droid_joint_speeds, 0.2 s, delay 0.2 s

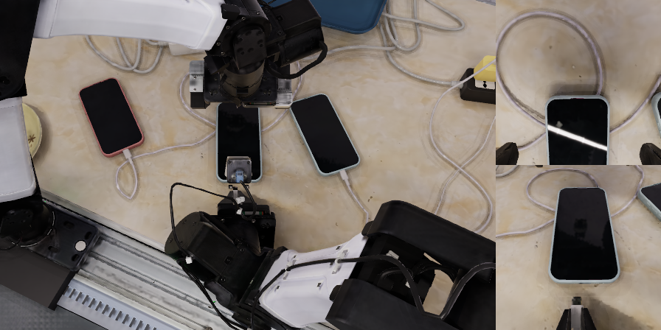R joints 84 104 35 19 44 43, 158 37 35, 76 39 -53, 42 -90 -6, 8. L joints -42 108 77 -55 -18 -67, 304 96 79, 28 16 -95, 42 -91 -3, 93. Camera -88 -94 702, 41 18 -89, 40 -91 0

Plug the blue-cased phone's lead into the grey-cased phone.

[0.00, 0.01, 0.00, 0.01, 0.00, 0.00, 1.00, 0.01, -0.02, -0.01, 0.01, 0.02, 0.00, 0.00]
